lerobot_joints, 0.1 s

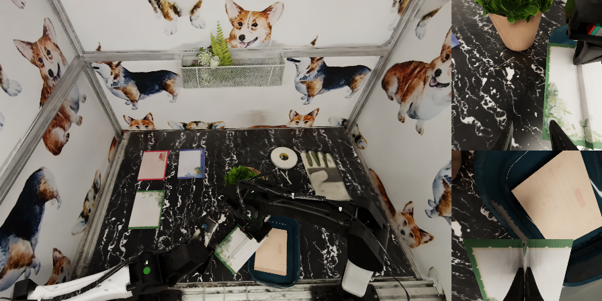R joints 57 104 84 -71 0 105, 173 -19 113, -2 -1 -100, -72 -70 2, 2. L joints -72 38 27 -34 -25 -24, 140 116 139, 61 -46 -65, -61 -79 0, 41. Camera -121 66 894, 64 -1 -77, -2 -100 -1
{"right_j1.pos": 57.1, "right_j2.pos": 104.0, "right_j3.pos": 84.2, "right_j4.pos": -70.7, "right_j5.pos": -0.2, "right_j6.pos": 104.9, "right_grip.pos": 3, "left_j1.pos": -72.0, "left_j2.pos": 38.0, "left_j3.pos": 26.7, "left_j4.pos": -33.7, "left_j5.pos": -25.4, "left_j6.pos": -23.6, "left_grip.pos": 44}

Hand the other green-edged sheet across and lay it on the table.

{"right_j1.pos": 57.1, "right_j2.pos": 104.0, "right_j3.pos": 84.3, "right_j4.pos": -70.8, "right_j5.pos": -0.2, "right_j6.pos": 104.9, "right_grip.pos": 0, "left_j1.pos": -72.0, "left_j2.pos": 38.0, "left_j3.pos": 26.8, "left_j4.pos": -33.7, "left_j5.pos": -25.4, "left_j6.pos": -23.6, "left_grip.pos": 45}
